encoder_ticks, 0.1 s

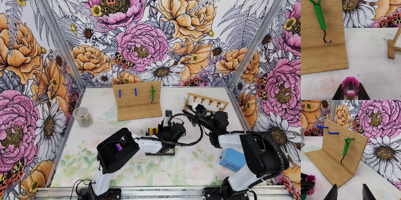R joints 8 94 30 63 -39 -14, 382 -137 197, 67 75 0, 72 -64 26, 33. L joints -58 114 64 16 -52 -28, 363 -32 118, 94 -1 -34, -1 -100 -1, 19. Camera -134 67 880, 65 -1 -76, -1 -100 0
2142,3115,2395,2763,1601,1889,33,1386,3342,2776,2233,1452,1733,19

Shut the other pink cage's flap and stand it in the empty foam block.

2142,3115,2395,2763,1601,1889,34,1371,3335,2751,2232,1443,1715,5
